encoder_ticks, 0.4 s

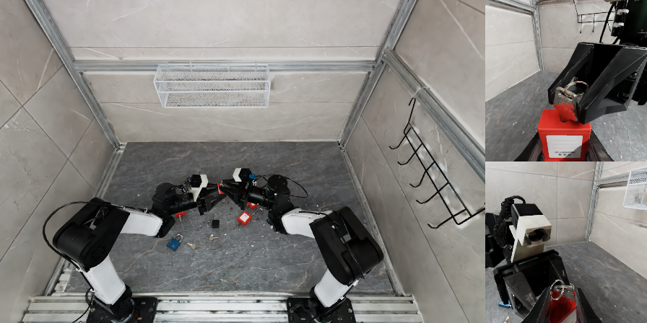R joints 28 94 39 56 -43 -2, 328 -4 230, 33 94 1, 94 -33 3, 22. L joints -26 102 36 66 44 0, 330 12 188, 34 -94 -1, -94 -34 0, 38. Camera -120 -65 880, 65 0 -76, 0 -100 0
2363,3123,2492,2688,1562,2031,22,1751,3208,2457,2801,2552,2047,38

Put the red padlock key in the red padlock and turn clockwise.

2480,3066,2431,2686,1903,2037,12,1647,3175,2381,2856,2225,2036,0
